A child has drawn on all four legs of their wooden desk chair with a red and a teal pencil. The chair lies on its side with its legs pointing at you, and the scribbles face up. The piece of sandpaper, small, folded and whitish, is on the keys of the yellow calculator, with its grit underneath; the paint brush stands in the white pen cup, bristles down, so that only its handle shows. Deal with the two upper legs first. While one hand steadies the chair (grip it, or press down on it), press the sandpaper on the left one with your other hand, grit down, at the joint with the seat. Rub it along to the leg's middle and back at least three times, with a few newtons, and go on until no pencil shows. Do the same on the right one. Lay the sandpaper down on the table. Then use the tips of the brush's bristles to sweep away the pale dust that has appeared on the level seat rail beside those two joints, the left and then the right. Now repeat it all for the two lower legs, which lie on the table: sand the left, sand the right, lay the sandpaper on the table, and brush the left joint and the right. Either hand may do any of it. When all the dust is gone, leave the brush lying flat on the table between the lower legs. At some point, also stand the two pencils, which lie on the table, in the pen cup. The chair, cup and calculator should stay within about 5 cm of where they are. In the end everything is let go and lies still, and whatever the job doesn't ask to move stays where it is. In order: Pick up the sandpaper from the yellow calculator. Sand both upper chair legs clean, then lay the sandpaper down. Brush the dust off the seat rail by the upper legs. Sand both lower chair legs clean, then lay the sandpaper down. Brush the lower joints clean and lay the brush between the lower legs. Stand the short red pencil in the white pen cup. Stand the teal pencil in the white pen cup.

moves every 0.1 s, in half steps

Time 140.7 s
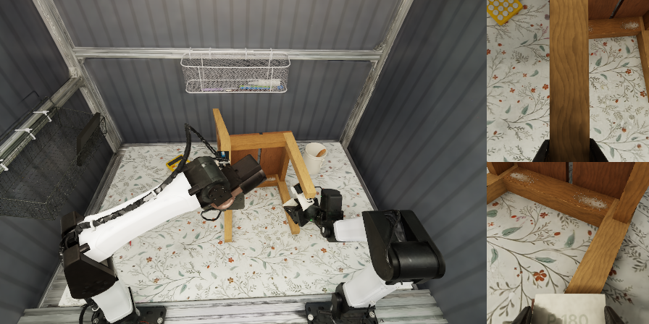C547 R547685370449553568580500561054 L488635344497584554600500506028

L502506500
L502506500
R530492502506508504500 L502504500498500500531
R558486505509516507500 L502500500498500500531
R582486501509526507500 L500498500498500500520
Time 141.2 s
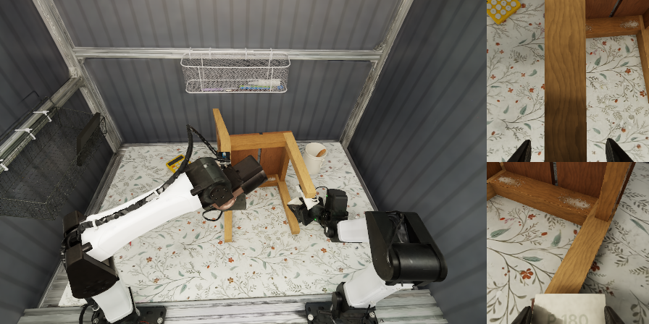C547 R551684371451551571582500557054 L489636345497584554600500506057

R585488493509528507500 L498492498
R575490490507526507500 L496490498
R573504490504530504500 L496478480504506500500
R573516488500534502500 L497468462506514500500
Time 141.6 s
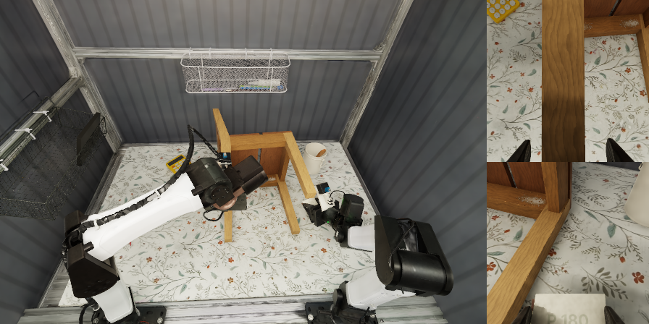C547 R567683371464547580591499542054 L490637344497584554600500505058

R561522487496530502500 L493466459508514501500
R557544489494532500500 L487454457514522499500
R551558492494532500500 L479446464518526497500
R543568489492530501500 L476446472520526498500
